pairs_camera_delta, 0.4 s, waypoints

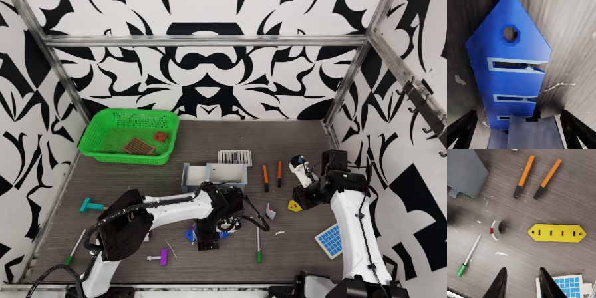R 240 146 789, -19 26 95, 90 -33 27, 32. L -68 298 869, -19 63 76, 16 78 -61, 89. Camera 884, 1 -62 -79

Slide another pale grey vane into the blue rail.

R: position x=+0 y=+0 z=+0 grip=-1 | L: position x=+0 y=+0 z=+0 rotation rx=+0.0 ry=+0.0 rz=-0.1 grip=-42
